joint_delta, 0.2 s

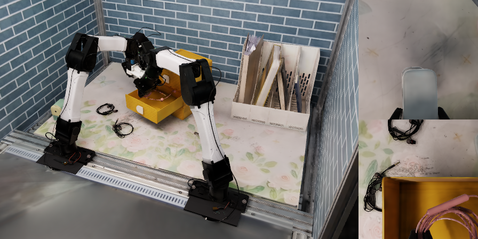R joints 54 117 108 -52 -10 -16, 280 117 158, 13 47 -87, 95 -32 -3, 6. L joints -12 117 96 -42 -18 -55, 498 258 109, 48 21 -85, 69 -69 22, 31. Camera -777 -466 919, 75 29 -60, 36 -93 0

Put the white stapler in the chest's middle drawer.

R478527458567501474494 L500500500500500500469
